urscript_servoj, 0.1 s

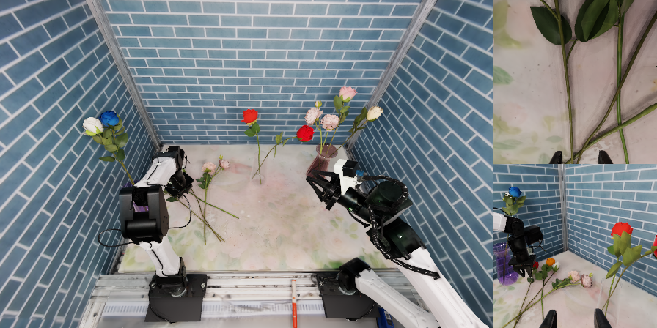R joints 24 36 48 -11 -24 0, 215 -137 398, 67 74 0, 74 -67 0, 28. L joints 5 102 79 -64 0 -45, 337 332 111, 6 1 -100, 76 -65 4, 26. Camera -145 73 876, 65 -2 -76, -1 -100 1
servoj([0.4198, 0.6368, 0.8352, -0.1900, -0.4215, 0.0017]) # right
rq_move(179) # right
servoj([0.0792, 1.7733, 1.3757, -1.1166, -0.0023, -0.7860]) # left
rq_move(183) # left

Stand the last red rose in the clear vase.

servoj([0.0951, 1.7882, 1.3429, -1.1185, 0.0128, -0.7967]) # left
rq_move(184) # left
